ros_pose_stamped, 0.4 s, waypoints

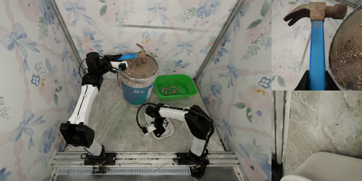R 148 -84 34, -40 1 -92, 88 30 -38, 27. L 461 163 479, 74 -67 -2, -20 -19 -96, 25. Camera -119 78 884, 63 -1 -78, 0 -100 1
right_pose: {position: {x: 0.1477, y: -0.0840, z: 0.0342}, orientation: {x: -0.581, y: -0.788, z: 0.119, w: 0.167}}
right_gripper: {position: 0.0266}
left_pose: {position: {x: 0.4607, y: 0.1627, z: 0.4787}, orientation: {x: -0.379, y: 0.606, z: -0.672, w: 0.192}}
left_gripper: {position: 0.0246}

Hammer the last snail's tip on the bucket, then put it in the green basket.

right_pose: {position: {x: 0.1506, y: -0.0804, z: 0.0201}, orientation: {x: -0.589, y: -0.782, z: 0.120, w: 0.166}}
right_gripper: {position: 0.0259}
left_pose: {position: {x: 0.4608, y: 0.1627, z: 0.4786}, orientation: {x: -0.380, y: 0.606, z: -0.672, w: 0.191}}
left_gripper: {position: 0.0000}
